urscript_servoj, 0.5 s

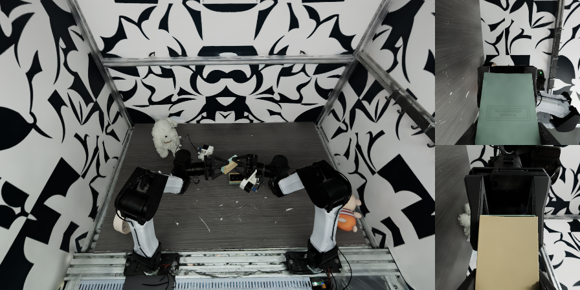R joints 22 115 43 78 -55 -84, 352 -17 167, 23 97 5, -1 -5 100, 51. L joints -20 107 44 60 62 -86, 335 22 169, 12 -99 -5, -1 -5 100, 50. Camera -124 65 886, 63 -1 -78, -1 -100 0
servoj([0.3769, 2.0054, 0.7466, 1.3552, -0.9535, -1.4690]) # right
rq_move(112) # right
servoj([-0.3414, 1.8608, 0.7707, 1.0473, 1.0886, -1.5066]) # left
rq_move(113) # left

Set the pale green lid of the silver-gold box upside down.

servoj([0.3793, 1.9959, 0.7486, 1.3443, -0.9503, -1.4648]) # right
rq_move(122) # right
servoj([-0.3419, 1.8582, 0.7693, 1.0550, 1.0899, -1.5066]) # left
rq_move(23) # left
